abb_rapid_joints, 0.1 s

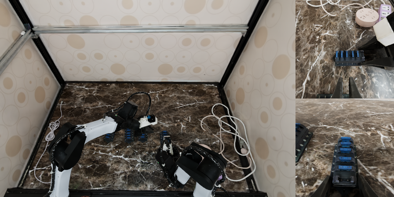R joints 46 100 10 54 40 24, 277 -174 22, 89 0 -47, 1 -100 2, 46. L joints -38 121 83 -13 39 39, 336 -98 96, -1 -80 -60, -100 3 -2, 10. Camera -100 -74 929, 62 -1 -79, -2 -100 -1
T_ROB_R: MoveAbsJ [45.9,99.8,9.5,53.7,39.5,23.7], vmax, fine, tool0;
T_ROB_R: g_MoveTo 46.4;
T_ROB_L: MoveAbsJ [-38.3,121.2,82.8,-13.0,39.4,39.4], vmax, fine, tool0;
T_ROB_L: g_MoveTo 9.9;

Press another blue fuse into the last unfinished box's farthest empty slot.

T_ROB_R: MoveAbsJ [46.1,100.4,9.6,53.6,39.7,23.6], vmax, fine, tool0;
T_ROB_R: g_MoveTo 65.2;
T_ROB_L: MoveAbsJ [-38.4,121.7,83.2,-13.6,39.3,39.4], vmax, fine, tool0;
T_ROB_L: g_MoveTo 16.1;
